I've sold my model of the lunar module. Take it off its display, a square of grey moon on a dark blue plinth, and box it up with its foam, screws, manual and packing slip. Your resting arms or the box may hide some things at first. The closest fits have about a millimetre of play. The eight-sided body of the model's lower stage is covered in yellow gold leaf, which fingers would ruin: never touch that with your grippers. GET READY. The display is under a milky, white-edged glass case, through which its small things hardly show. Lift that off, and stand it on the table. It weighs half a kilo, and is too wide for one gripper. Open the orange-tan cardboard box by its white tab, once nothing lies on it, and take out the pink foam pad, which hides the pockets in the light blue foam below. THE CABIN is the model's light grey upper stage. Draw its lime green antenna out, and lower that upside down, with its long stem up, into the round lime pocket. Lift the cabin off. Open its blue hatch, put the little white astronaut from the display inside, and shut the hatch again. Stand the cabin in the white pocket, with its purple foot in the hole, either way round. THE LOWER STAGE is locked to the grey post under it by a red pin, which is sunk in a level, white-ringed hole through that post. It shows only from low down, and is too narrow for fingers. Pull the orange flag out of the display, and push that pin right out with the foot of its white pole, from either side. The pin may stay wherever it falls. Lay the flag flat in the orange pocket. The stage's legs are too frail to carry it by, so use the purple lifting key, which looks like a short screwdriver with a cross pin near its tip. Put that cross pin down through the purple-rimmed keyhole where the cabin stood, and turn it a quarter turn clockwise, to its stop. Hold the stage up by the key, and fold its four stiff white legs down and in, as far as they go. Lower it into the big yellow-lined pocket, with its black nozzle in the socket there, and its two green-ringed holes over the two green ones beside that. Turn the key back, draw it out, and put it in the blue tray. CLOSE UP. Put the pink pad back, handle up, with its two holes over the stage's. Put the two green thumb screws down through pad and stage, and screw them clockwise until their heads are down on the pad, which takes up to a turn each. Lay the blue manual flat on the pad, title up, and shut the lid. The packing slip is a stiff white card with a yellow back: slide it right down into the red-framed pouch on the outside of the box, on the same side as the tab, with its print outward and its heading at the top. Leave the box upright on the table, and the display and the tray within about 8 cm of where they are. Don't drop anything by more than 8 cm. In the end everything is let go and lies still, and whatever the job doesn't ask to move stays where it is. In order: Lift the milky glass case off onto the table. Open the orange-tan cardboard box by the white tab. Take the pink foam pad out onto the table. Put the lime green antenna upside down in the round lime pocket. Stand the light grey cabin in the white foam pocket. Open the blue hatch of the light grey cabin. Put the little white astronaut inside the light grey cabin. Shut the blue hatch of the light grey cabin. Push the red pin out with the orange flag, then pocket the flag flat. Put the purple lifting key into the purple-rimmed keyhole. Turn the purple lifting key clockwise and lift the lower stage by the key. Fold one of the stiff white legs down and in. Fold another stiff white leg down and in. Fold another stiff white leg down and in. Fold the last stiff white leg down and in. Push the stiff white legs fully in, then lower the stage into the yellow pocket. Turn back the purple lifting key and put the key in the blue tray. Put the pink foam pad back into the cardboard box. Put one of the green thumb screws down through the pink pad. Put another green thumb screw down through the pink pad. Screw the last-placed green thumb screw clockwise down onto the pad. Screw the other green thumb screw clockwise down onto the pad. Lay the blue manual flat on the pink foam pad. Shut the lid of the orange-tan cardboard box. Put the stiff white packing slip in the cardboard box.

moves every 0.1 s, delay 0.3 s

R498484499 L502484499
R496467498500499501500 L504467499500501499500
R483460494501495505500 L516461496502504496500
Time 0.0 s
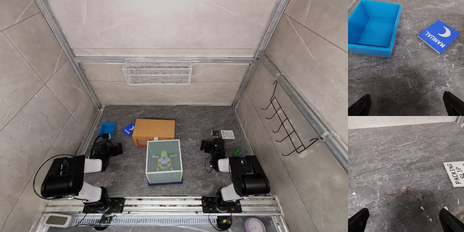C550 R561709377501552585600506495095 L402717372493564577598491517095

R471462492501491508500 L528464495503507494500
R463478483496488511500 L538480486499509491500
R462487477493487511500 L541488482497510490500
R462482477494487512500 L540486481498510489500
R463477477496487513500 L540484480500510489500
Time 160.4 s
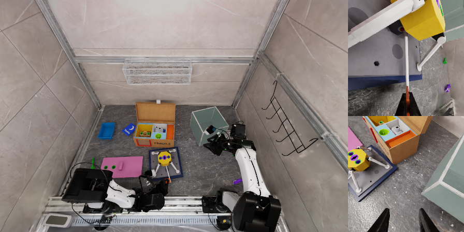C550 R546676354439565546561501579039 L495714317552550570562422509002

L496503506
L496502505
L496502505
L496502505
L496502505
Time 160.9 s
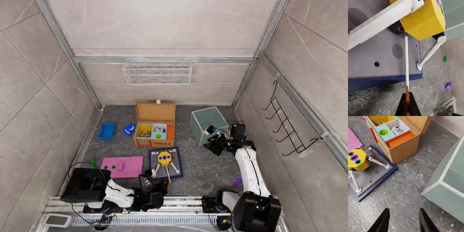C550 R546676354439565546561501579039 L495714317553550568563423508002

L496502505
L496501505
L496501505
L496501505
L496501502499499501499
L495501499498500501499
L496502498
L497503496500499501499
L500505496502496502499
L502507495505493502499
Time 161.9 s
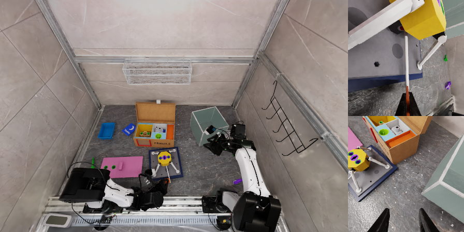C550 R546676354439565546561501579039 L495714317554551567563423508002

L504508497507490502499
L505508496508488502499
L505504497507490501499
L504500496505494500499
L501500497503497500499
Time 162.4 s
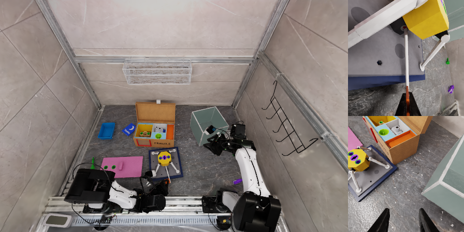C550 R546676354439565546561501579039 L495716317548549572565424509002

L500501496
L502502495
L502502495
L502502495
L502501496
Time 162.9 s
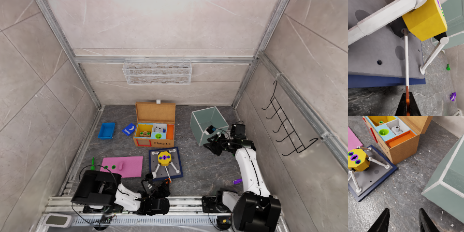C550 R546676354439565546561501579039 L495716317543546578564424510002

L502500498
hold
hold
hold
hold
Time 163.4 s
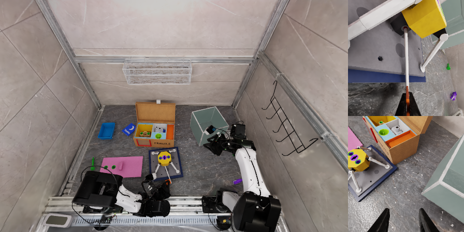C550 R546676354439565546561501579039 L496716316543545578564424509002

L500501501
L500501502
L500501504
L501501505
L501501504
L501502504
L501502504
L501503504
L502503504
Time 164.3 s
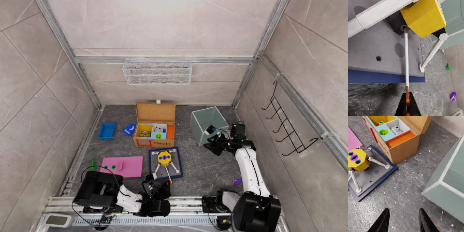C550 R546676354439565546561501579039 L496716316543545578564424509002

L502503504
L500500504497504500499
L498498503496506499499
L495496502495507499499
L494493500494508499499
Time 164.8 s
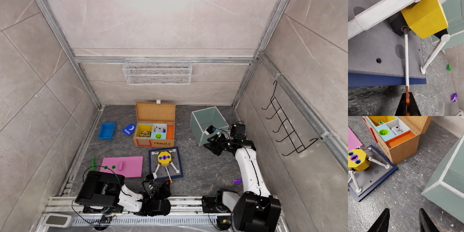C550 R546676354439565546561501579039 L496716317542545579564424509002

L494493500494508499499
L494493501494508499499
L495495501496506500499
L497497501498504500499
L498498502
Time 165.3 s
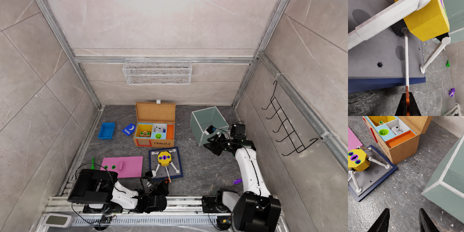C550 R546676354439565546561501579039 L495715318548549573564424509002

L498498502
L498498502
L498498502
L498498501
L499497500
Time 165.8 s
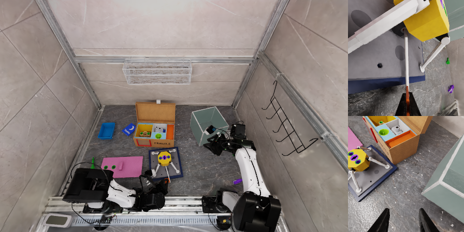C550 R546676354439565546561501579039 L494715318550551570565424509002

L500498500
L500498501
L500498501
hold
hold
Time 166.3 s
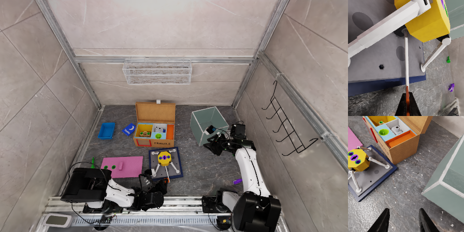C550 R546676354439565546561501579039 L494715318551551569565425508002

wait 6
L499497502499501499499
L497496504497503499499
L496496504496504499499
L495496505496505500499
L495497505497506500499
L495498504497505501499
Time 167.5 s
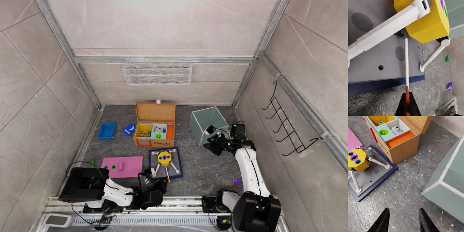C550 R546676354439565546561501579039 L493714318553552566564423509002

L497499506499504501499
L498500507
L498500508
L498500508500502501499
L498500508
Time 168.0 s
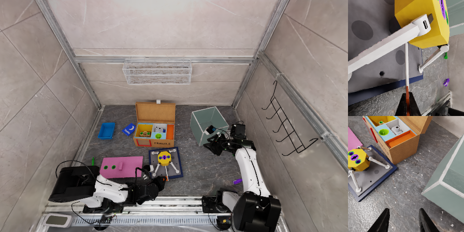C550 R546676354439565546561501579039 L492713320558555561563423510002

L499500508
L499500508
L499500508499501500499
L499500508
L499500508
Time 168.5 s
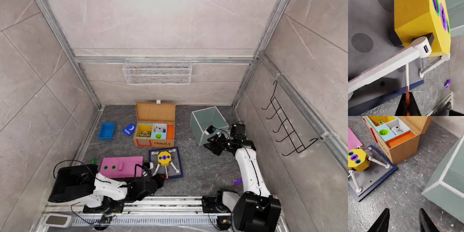C550 R546676354439565546561501579039 L491713323558556560564424509002

L499500508500502500499
L499500508
L500500504
hold
hold
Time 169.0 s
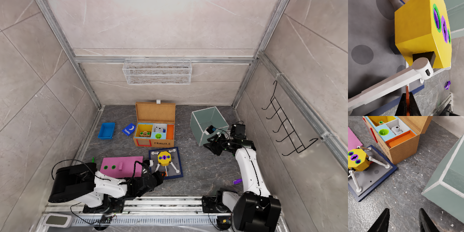C550 R546676354439565546561501579039 L490713326558556559564424510002

hold
L502500492
L504500484
L504500478
L504501475
L504500475498498499499
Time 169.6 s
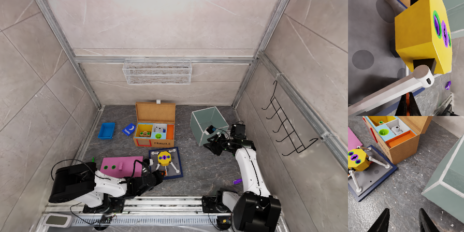C550 R546676354439565546561501579039 L490713327559556558564424509002

L504501475498498499499
L504500474498498499499
L505501474498498500499
L506500474498497500499
L505500474498497500499
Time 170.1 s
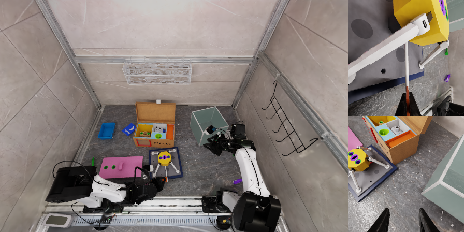C550 R546676354439565546561501579039 L491713317560556558564424507002

L502488480498497501499
L499478487498497503499
L498464493499497503499
L496460494499498504499
L495471500499499508499
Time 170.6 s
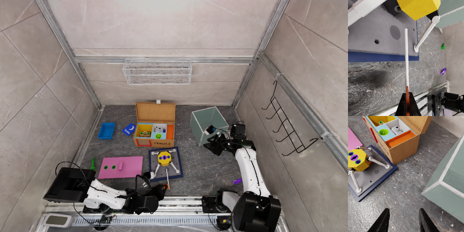C550 R546676354439565546561501579039 L494709308561554557562422508002

L494482507500499511499
L497494520500499514499
L500499531499500515499
L503501526499502513499
L508502524497505512499
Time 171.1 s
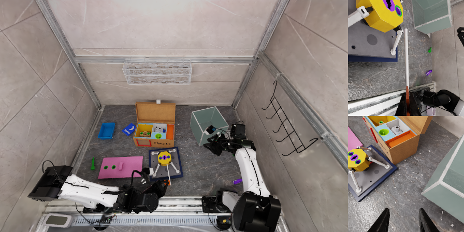C550 R546676354439565546561501579039 L495692310561552560559420510002

L512504524496507511499
L514501531495507510499
L513502519495507508499
L515501517494509506499
L515502520493510505499
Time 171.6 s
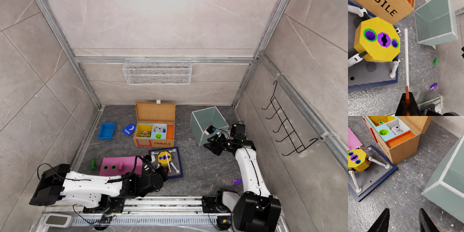C550 R546676354439565546561501579039 L495689326552558563566426513002

L515500530492510504499
L514500520493509503499
L515501518493511502499
L515502520493512501499
L514502530492512500499
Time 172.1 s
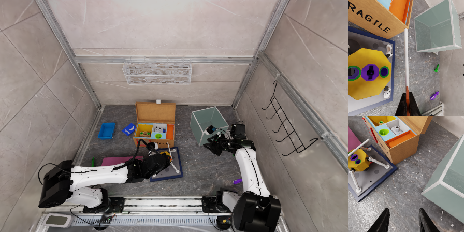C550 R546676354439565546561501579039 L497686341550561561569429515002

L513502521493511500499
L513502519493512499499
L511503521492513498499
L509504530492513498499
L508505521493511498499
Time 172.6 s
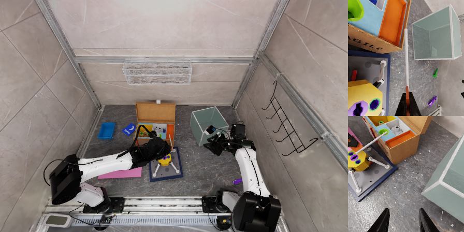C550 R546676354439565546561501579039 L498685354554564556569429515002

L509507518493513498499
L508509518492514497499
L508508519492513497499
L504509519492511496499
L506509512493512496499
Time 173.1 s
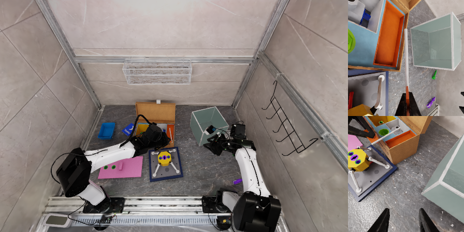C550 R546676354439565546561501579039 L497686367559565549568428513002

L508508508493511496499
L508508507493510496499
L509507505494509497499
L509507504494508497499
L510507500494507497499
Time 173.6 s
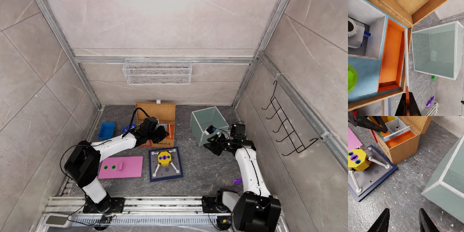C550 R546676354439565546561501579039 L494688378563565543567427513002

L512508498495507498499
L514508498495506498499
L515509499496505498499
L515509500496505498499
L515508499496505497499
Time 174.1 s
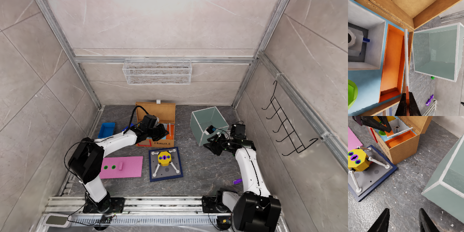C550 R546676354439565546561501579039 L494690381565565539566426512002

L514504499497505497499
L514501498497505497499
L513500498498504497499
L513500498497504497499
L512502497497504497499
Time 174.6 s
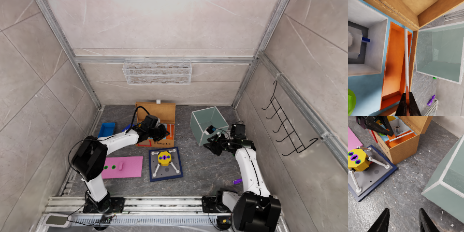C550 R546676354439565546561501579039 L495692381565566537567427513002

L512502497497504497499
L510502496497504498499
L507501497498502498499
L503500498
L501500498
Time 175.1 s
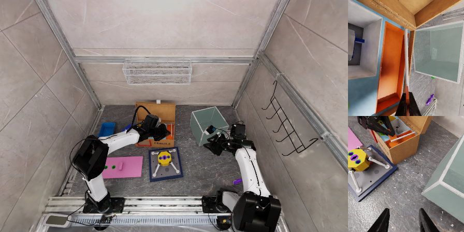C550 R546676354439565546561501579039 L497692382567565536566426512002

hold
hold
hold
L500503498501500500499
L500506497
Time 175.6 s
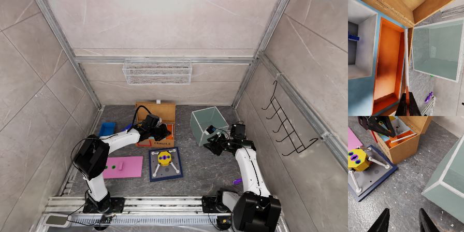C550 R546676354439565546561501579039 L498692382568564534565425512002

L500509496502501501499
L499514494
L499515495502501502499
L499516497503501502499
L499516499504500502499
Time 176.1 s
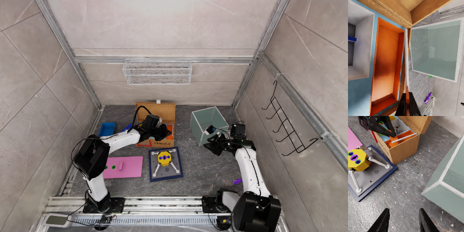C550 R546676354439565546561501579039 L498692382569563535564424511002

L500516501505500502499
L500515502507500502499
L501516502507500503499
L501515501506500503499
L501514500505500503499
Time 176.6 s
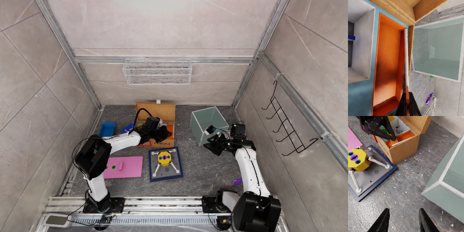C550 R546676354439565546561501579039 L499695381570561536563423508002

L500513500504500503499
L500513500503500503499
L500513500502500503499
L500513500502500503499
L500512500502500503499
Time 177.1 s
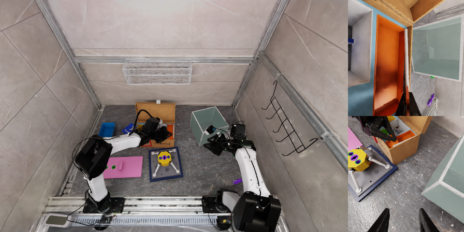C550 R546676354439565546561501579039 L499695381571559539563422505002

L500513500502500503499
L500513500501500503514
L500512500501500503508
L499512499501500503505
L497507499
L496502500
L496502499
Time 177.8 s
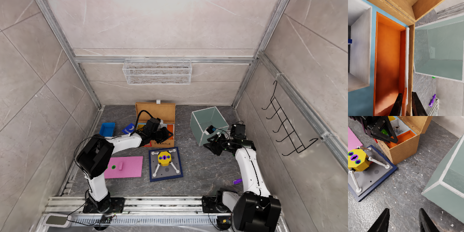C550 R546676354439565546561501579039 L500697382570560538563423504011

L497502498
L497502498
L497502498
L497502498
L497502498
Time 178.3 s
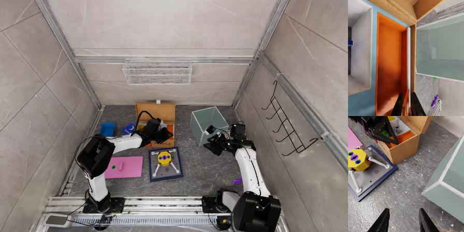C550 R546676354439565546561501579039 L500698382570560540564423502010

L497502498
L497502498
L498502498
L498502498
L498502498
L499502498
L499502498
L500502498
L500502498
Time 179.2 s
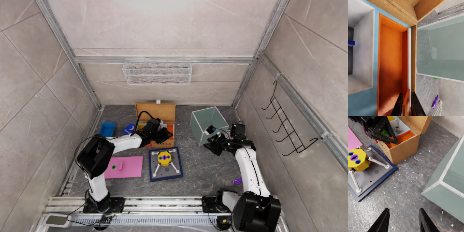C550 R546676354439565546561501579039 L499698382569560540565424502010

L500502498
L500502499
L500502499
L500502499
L500502499
L499502499
L499502499
L500502499
L500502499
hold
L499502499
hold
L500500499
L500499499
L500498498
L499497498
L499497498
L499498497
L499498497
L499498497
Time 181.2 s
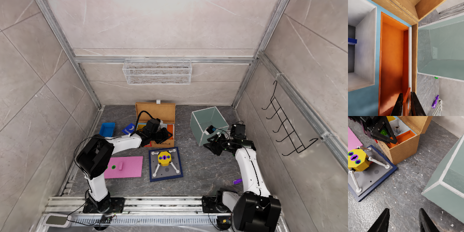C550 R546676354439565546561501579039 L499698381569561540565424503010

L500498498
hold
hold
hold
hold
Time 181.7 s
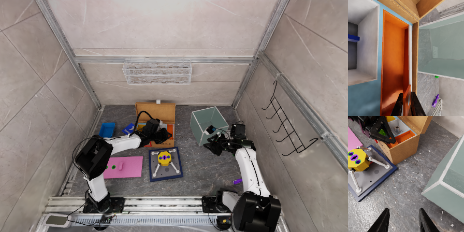C550 R546676354439565546561501579039 L498698380569561539565424504010

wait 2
L501498500
L501497500
L501497500500499500490
L501497500500500500490
hold
L500499502
L500499501
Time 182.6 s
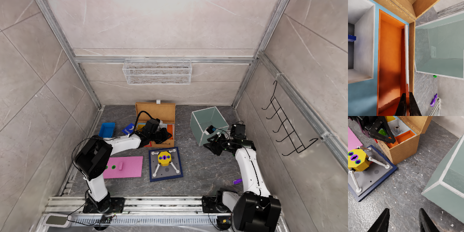C550 R546676354439565546561501579039 L499697380570560539564424503002

L500499500
L500498499
L500498499
L500497499
L502496500
L503494502503500498499
L503494501503500498499
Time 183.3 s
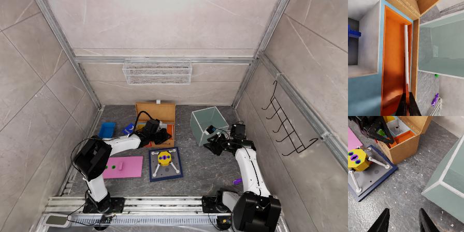C550 R546676354439565546561501579039 L498698379568562539566425505002

L503494501503500498499
L503494501
L503494501
L503494502
L503494502
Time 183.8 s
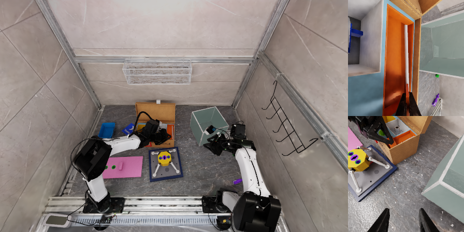C550 R546676354439565546561501579039 L498698379568562539566425505002

L503495502
L503494502
L502495502
L502495502
L502495502
L502495502
L502495502
L502495502
L502495502
L502495502
L502495502
L502495502
L502495502
L502495502
L502496502
L502496502
L502496502
L503496502
L504496502
L504497502
L504497502
L504497502
L504497502501500499514
L504497503501500499508
L504497502
L497504501
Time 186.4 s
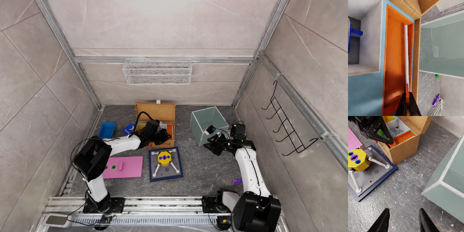C550 R546676354439565546561501579039 L498698379568562540566425505003

L496506501497499502500
L496506501497499502500
L496506501498499502500
L496506501
L497506500
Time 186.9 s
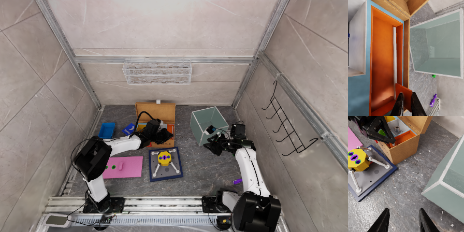C550 R546676354439565546561501579039 L500695379570559541564423502011

L498506499
L498506499
L498506499
L498506499
L498506499
L498506499
L498506499
L498506499
L498505499
L498505499
L498505499
L499504499
L499504499
L499504499
L499504499
L499504499
L499504499
L499503499
L499503499
L499503499
L499503499
R508504496496507500500 L496500497
R515508493493514500500 L493498495
R525514487488523500500 L490495493
R530519482484529500500 L487492491
R535524479481535501500 L484490490
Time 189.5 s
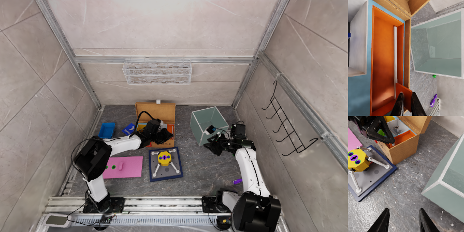C550 R547676354440565547563502578039 L500695379569560540564423502010

R537526478479538501500 L485484489
R538529477479540502500 L485479489502502500500
R538529477479541502500 L485477489504503500500
R539530476480542502500 L479474489508508502500
R539528475481542502500 L473472488512513505500
